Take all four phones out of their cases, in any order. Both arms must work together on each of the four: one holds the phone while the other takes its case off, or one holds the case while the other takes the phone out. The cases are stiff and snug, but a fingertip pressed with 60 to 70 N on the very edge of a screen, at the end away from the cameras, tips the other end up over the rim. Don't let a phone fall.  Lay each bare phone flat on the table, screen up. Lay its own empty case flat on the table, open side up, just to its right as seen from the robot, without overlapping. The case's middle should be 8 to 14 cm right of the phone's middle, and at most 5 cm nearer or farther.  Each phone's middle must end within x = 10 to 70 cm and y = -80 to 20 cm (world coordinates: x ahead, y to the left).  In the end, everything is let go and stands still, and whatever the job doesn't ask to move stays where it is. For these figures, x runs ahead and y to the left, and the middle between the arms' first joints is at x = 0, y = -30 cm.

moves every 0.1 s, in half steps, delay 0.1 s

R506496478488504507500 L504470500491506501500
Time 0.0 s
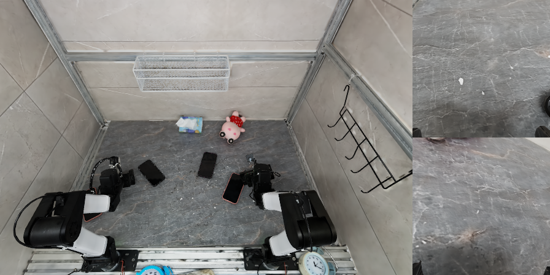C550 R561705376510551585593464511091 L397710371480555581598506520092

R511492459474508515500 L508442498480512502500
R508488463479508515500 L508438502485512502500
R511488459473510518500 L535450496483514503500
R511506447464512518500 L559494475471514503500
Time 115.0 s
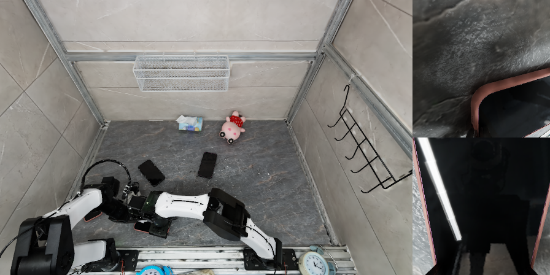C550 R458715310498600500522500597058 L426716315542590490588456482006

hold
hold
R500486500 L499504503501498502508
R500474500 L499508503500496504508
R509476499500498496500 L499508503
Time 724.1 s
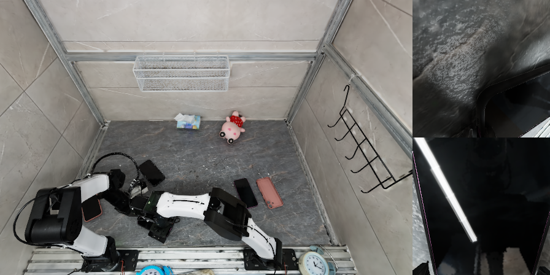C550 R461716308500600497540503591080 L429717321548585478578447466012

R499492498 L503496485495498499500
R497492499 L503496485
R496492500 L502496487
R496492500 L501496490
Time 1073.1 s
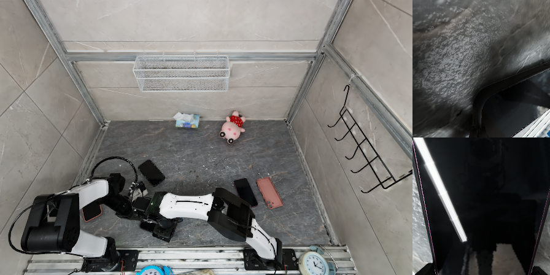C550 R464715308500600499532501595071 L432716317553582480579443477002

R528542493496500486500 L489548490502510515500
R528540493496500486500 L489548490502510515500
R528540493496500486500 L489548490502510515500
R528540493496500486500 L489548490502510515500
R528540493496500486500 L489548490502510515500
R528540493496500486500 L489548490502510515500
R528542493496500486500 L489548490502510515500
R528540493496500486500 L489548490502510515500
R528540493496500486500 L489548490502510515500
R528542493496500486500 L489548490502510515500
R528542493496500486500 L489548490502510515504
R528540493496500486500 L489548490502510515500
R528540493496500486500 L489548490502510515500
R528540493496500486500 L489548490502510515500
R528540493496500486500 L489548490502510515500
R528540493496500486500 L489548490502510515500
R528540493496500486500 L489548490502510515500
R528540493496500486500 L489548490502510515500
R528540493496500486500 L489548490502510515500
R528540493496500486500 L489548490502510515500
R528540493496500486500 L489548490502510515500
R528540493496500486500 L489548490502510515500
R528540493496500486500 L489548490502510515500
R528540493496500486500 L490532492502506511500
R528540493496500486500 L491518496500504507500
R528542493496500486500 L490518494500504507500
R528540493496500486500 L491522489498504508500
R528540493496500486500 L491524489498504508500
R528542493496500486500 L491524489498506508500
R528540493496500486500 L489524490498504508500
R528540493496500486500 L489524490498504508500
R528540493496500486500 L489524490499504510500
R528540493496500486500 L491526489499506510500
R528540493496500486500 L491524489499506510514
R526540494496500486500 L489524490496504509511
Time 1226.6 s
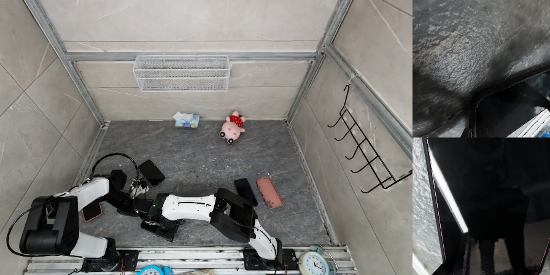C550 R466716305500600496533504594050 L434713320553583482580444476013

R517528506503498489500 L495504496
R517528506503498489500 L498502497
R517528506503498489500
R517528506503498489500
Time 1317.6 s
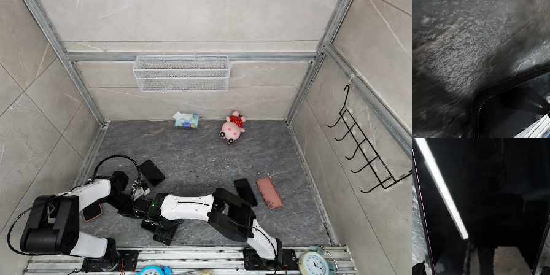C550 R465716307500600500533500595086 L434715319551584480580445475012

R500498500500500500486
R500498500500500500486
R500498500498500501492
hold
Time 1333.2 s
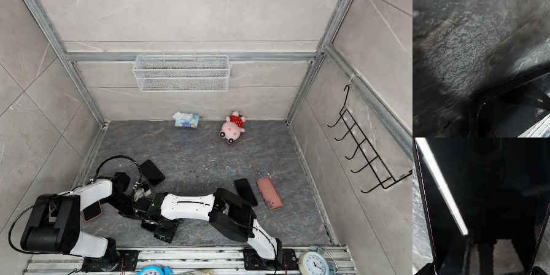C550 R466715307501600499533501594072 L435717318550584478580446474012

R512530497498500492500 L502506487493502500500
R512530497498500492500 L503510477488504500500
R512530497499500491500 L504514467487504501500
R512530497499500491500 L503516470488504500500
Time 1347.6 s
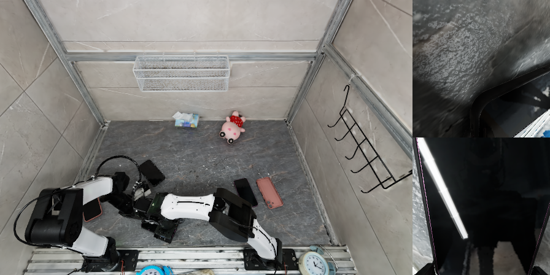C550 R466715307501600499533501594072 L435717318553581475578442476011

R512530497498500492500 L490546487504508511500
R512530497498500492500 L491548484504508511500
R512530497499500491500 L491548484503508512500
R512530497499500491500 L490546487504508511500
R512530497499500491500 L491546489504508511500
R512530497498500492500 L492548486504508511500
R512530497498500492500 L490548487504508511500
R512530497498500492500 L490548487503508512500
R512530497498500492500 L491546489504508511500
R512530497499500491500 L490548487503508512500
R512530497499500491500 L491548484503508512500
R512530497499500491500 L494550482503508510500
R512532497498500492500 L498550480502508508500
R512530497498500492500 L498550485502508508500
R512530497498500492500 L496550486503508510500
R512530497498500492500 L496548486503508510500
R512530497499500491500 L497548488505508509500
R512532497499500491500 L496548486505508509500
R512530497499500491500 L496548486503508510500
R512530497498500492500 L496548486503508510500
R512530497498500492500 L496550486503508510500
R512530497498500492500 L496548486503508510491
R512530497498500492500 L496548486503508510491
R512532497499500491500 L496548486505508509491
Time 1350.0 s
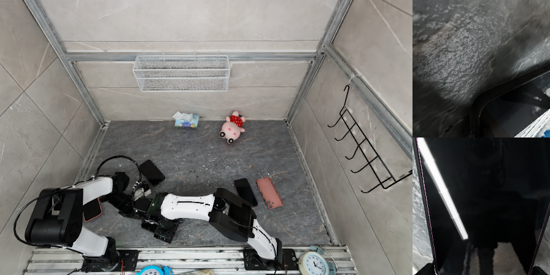C550 R466715307501600499533501594072 L435717318553581476578442476010

R512530497499500491500 L496548486503508510492
R512532497499500491500 L496548486503508510492
R512530497498500492500 L496548486503508510492
R512530497498500492500 L497548488503508510492
R512530497498500492500 L496548486503508510492
R512532497498500492500 L496548486503508510492
R512530497499500491500 L497548488503508510492
R512532497499500491500 L496548486503508510492
R512532497499500491500 L496548486503508510492
R512532497498500492500 L497548488505508509492
R512532497498500492500 L497548488503508510493
R512532497498500492500 L497548488503508510493
R512532497498500492500 L497548488505508509493
R512532497499500491500 L497548488505508509493
R512532497499500491500 L497548488505508509493
R512532497499500491500 L497548488503508510493
R512532497498500492500 L497548488503508510493
R512532497498500492500 L497548488505508509493
R512532497498500492500 L497548488505508509493
R512532497498500492500 L497548488505508509493
R512532497499500491500 L499548487503508510493
R512532497499500491500 L499548487505508509493
R512532497499500491500 L497548488505508509493
R512530497498500492500 L499548487504508507494
R512532497498500492500 L498548485502508508494
R512532497498500492500 L499548487502508508494
R512532497498500492500 L497548488505508509494
R512532497499500491500 L497548488505508509494
R512532497499500491500 L499548487505508509494
R512532497499500491500 L499548487504508507494
R512532497498500492500 L499548487504508507494
R512532497498500492500 L499548487504508507494
R512532497498500492500 L499548487504508507494
R512532497498500492500 L499548487504508507495
R512532497499500491500 L499548487504508507495
R512532497499500491500 L499548487504508507495
R512532497499500491500 L499548487504508507495
R512532497498500492500 L499548487504508507495
R512532497498500492500 L499548487504508507495
R512532497498500492500 L499548487504508507495
R512532497498500492500 L497548488504506507495
R512532497499500491500 L497548488504506507495
R512532497499500491500 L497548488504508507496
R512532497499500491500 L497548488504508507496
R512532497498500492500 L497548488504506507496
R512532497498500492500 L497548488502506508496
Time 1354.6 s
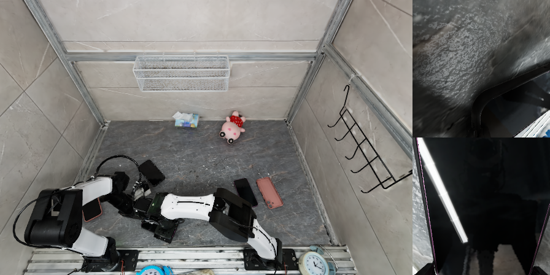C550 R466715307501600499533501594072 L434716318552582476578443475005

R512532497498500492500 L497548488502506508496
R512532497498500492500 L497548488502506508496
R512532497499500491500 L497548488502506508496
R512532497499500491500 L497548488504508507496
R512532497499500491500 L497548488504508507496
R512532497498500492500 L497548488504508507496
R512532497498500492500 L497548488502506508496
R512532497498500492500 L497548488502506508496
R512532497498500492500 L497548488502506508497
R512532497499500491495 L499548487502506508497
R512532497499500491495 L499548487504506507497
R512532497499500491495 L499548487504508507497
R512532497498500492508 L499548487504508507497
R512532497498500492500 L499548487504506507497
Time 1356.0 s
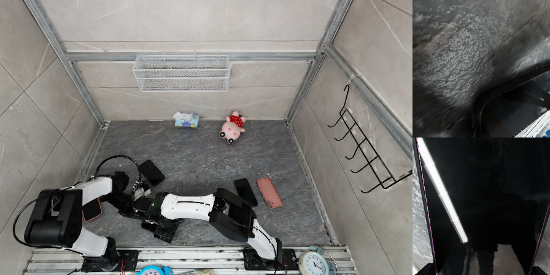C550 R466715307501600499533501594071 L434716318552582476578443475005

R512532497498500492500 L497548488504506507497
R512532497498500492500 L499548487504508507497
R512532497499500491500 L499548487504508507497
R512532497499500491500 L499548487504506507497
R512532497499500491500 L497548488504506507497
R512532497498500492500 L499548487504508507497
R512532497498500492500 L499548487502508508497
R512532497498500492500 L499548487504506507497
R512532497498500492506 L497548488504506507497
R512532497499500491500 L499548487504508507497
R512532497499500491500 L499548487504508507497
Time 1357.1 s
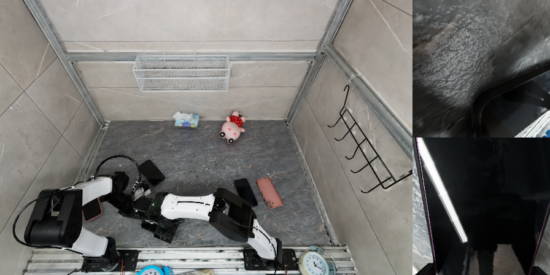C550 R466715307501600499533501594071 L434716318552582476578443475005

R512532497499500491500 L499548487504508507497
R512532497498500492500 L497548488504506507497
R512532497498500492500 L499548487504506507497
R512532497498500492500 L499548487502508508497
R512532497498500492500 L499548487502508508497
R512532497499500491500 L499548487504506507497
R512532497499500491500 L499548487502506508497
R512532497499500491500 L499548487504508507497
R512532497498500492500 L499548487504508507497
R512532497498500492500 L499548487504506507497
R512532497498500492514 L499548487504506507497
R512532497498500492500 L499548487504508507497
R511532496498500492496 L499550487502508508497
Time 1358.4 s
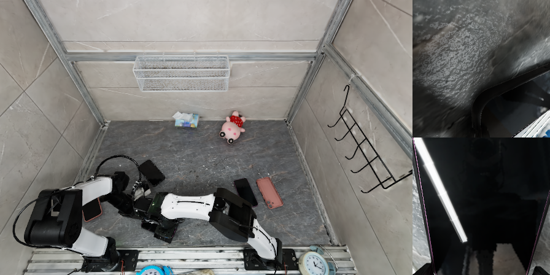C550 R466715309502600499534500594083 L434716318552582476578443475004

R507532489498498492488 L499548487502508508497
R508532490499498491493 L499548487504506507497
R511530496501498490500 L499548487504506507497
R511530496501498490500 L499548487504508507497
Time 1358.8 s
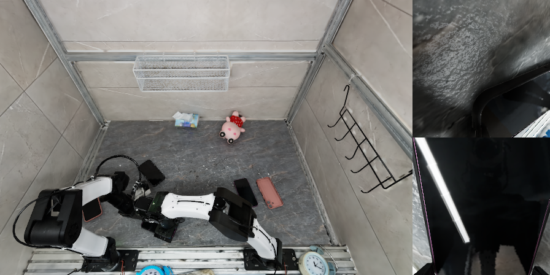C550 R466715307501600497533502594073 L434716318552582476578443475004

R511530496501498490500 L499548487502508508497
R511530496501498490500 L499548487504506507497
R511530496501498490500 L499548487504508507498
R511530496501498490500 L499548487504508507498
R511530496501498490500 L499548487504508507498
R511530496501498490500 L499548487502506508498
R511530496501498490500 L499548487504506507498
R511530496501498490500 L499548487504506507498
R511530496501498490500 L499548487504508507498
R511530496501498490500 L499548487503506510498
R511530496501498490500 L499548487505506513498
R511530496501498490500 L501548486506506518498
R511530496501498490500 L500550484505506520498
R511530496501498490500 L500550484505506516498
R511530496501498490500 L500550484503504512498
R511530496501498490500 L501548486502504508499
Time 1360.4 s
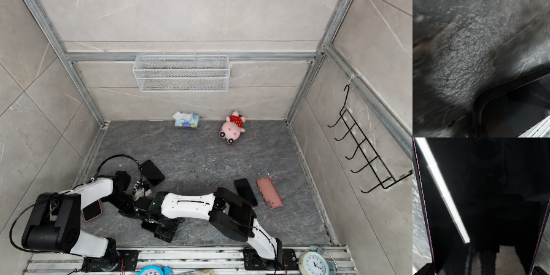C550 R466715307501600497533502594073 L434716318548585478581448473003

R511530496501498490500 L501548486502504508499
R511530496501498490500 L501548486502506508499
R511530496501498490500 L501548486502506508499
R511530496501498490500 L501548486502506508499
R511530496501498490500 L501548486502506508499
R511530496501498490500 L504556486503506510499
R511530496501498490500 L505560488506506510499
R511530496501498490500 L504562491508506514499
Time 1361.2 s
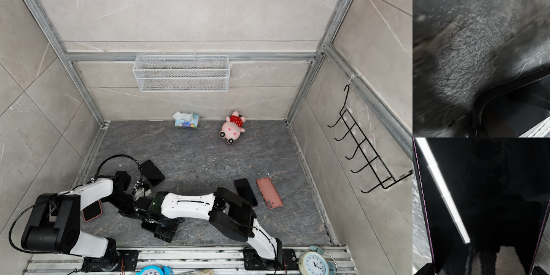C550 R466715307501600497533502594073 L434716318547585478581448473003

R511530496501498490500 L505564493509506516499
R511532496501498490500 L504566495512506516499
R511532496501498490500 L504568495512506516499
R511532496501498490500 L503568498512506516500
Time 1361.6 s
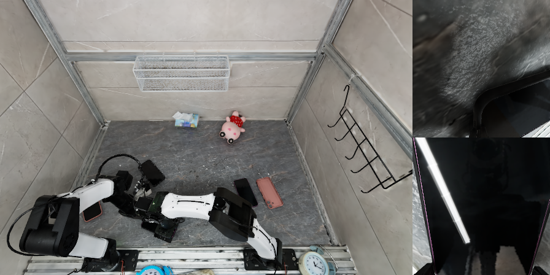C550 R466715307501600497533502594073 L434716318543588479584452473002

R511532496501498490500 L503568498512504516500
R511534496501498490493 L503568498513504514500
R511534496501498490493 L503566498511504510500
R511534496501498490493 L503566498510506508500
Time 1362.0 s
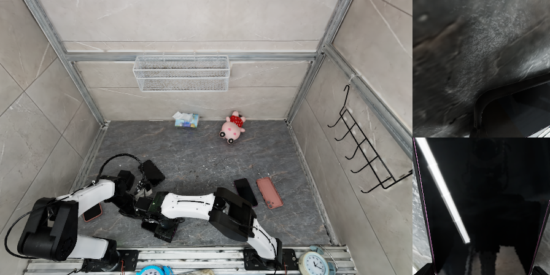C550 R466715307501600497533502594072 L434716318539590480586457472001

R511534496501498490504 L503564498509506507500
R511534496501498490500 L502564499509504507500
R511536496501498490500 L501564497509504507500
R511534496501498490500 L501562497510506506500
R511534496501498490500 L501562497509506507500
R511534496501498490500 L499552494507504508500
R511532496501498490500 L497544490504504507500
R511532496501498490500 L495538491504502507500
R511532496499498491500 L493530488501502506500
R511532496501498490500 L492522482497502506500
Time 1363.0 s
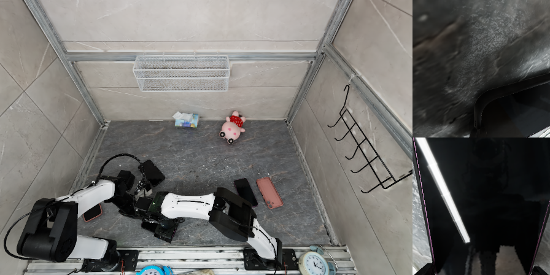C550 R466715307501600498533502594072 L434716318539590481586457472001

R511532496501498490500 L489522477495502507500
R511532496501498490500 L489522477495502507500
R511532496501498490500 L489520477493500509500
R511532496501498490500 L489520477493500509500
R511534496501498490500 L487518478493500509500
R500500500500500500500 L500500500500500500500
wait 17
R500502500500500500514
R500502500500500500507
hold
R498502492
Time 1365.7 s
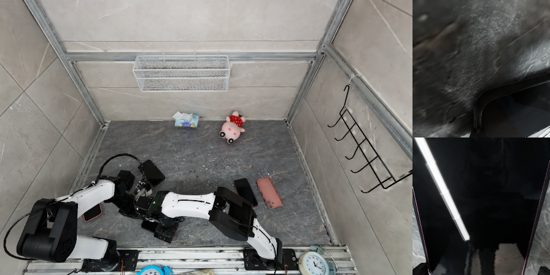C550 R466715308501600498534501594079 L434716318539590481586457472001

R499502494
R500502496
R500502496
R500502496
R500502496
R500502496
R500502496
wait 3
R501498497
R501494497
R501492497502500499500
R502490496504500500500
R503490498
R504488502
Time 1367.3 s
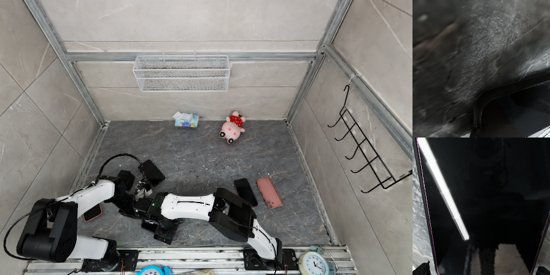C550 R466716307502600499532500595079 L434716318539590481586457471001

R502486508
R500484507
R500482507
R500482507
R498484508
R498484508
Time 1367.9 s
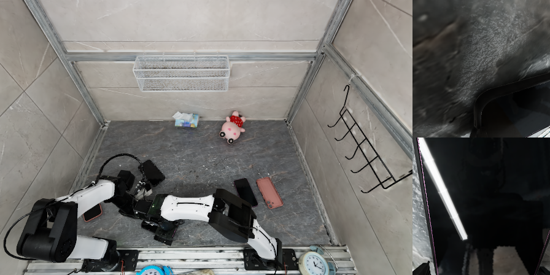C550 R466716306502600499532500595079 L434716318539590481586457471001

R498484508
R498484508
R498484508
R497486506
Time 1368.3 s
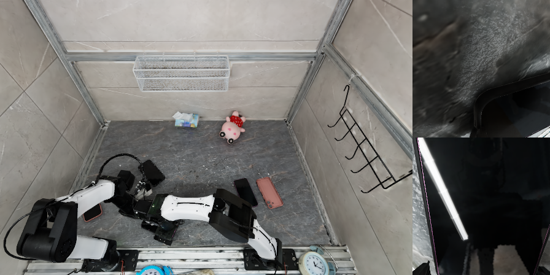C550 R466715306501600499533500594079 L434716318539590481586457471001

R496490505
R496496505
R498498504
hold
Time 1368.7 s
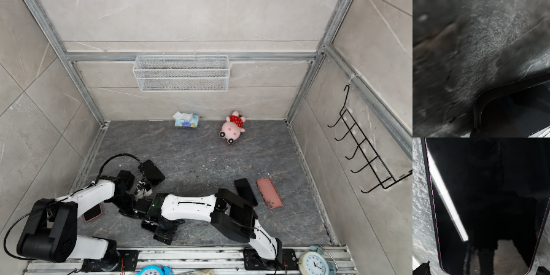C550 R466714307501600500533500594079 L434716318539590481586457471001

hold
L499502498500500500514
L499502498500500500511
L499502498500500500508
L500500496
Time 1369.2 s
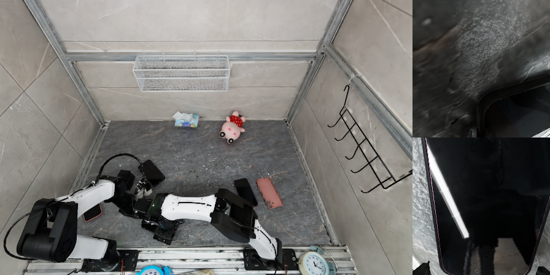C550 R466714307500600500533500594079 L434716319538591482586458471012

L501500495
L500500493
L500500493
L500500493
L501500495
L500500496
L500500496
L500500496
L500500496
L500500496
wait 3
L501496497
L501492497
L499486498497498490500
L501482502496496481500
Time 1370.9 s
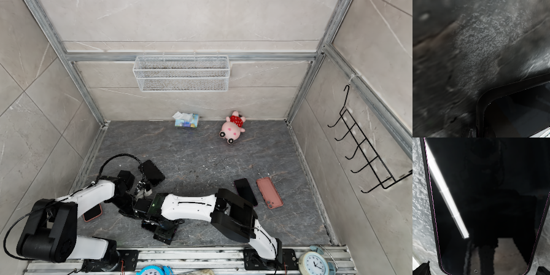C550 R466714307500600500533500594079 L434716318539590480586457472012

L502486508498494473500
L504492511500496468500
L506496510501500474500
L509496507502504483500
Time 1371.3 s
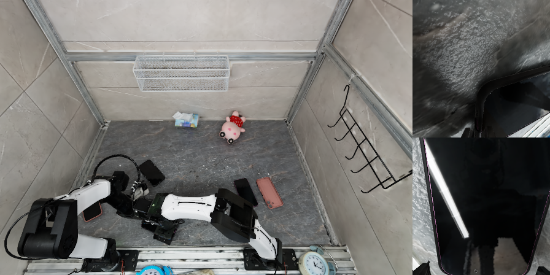C550 R466714307500600500533500594079 L433715318550584480582447478012

L509494507503504489500
L506496506503504494500
L504496507503502494500
L504496507
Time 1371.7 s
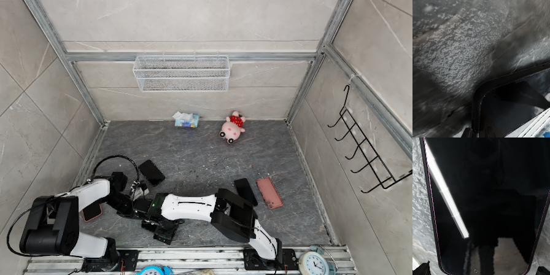C550 R466714307500600500533500594079 L433715318552583479580444477012

L503498505
L501498506
L501498506
L499498505
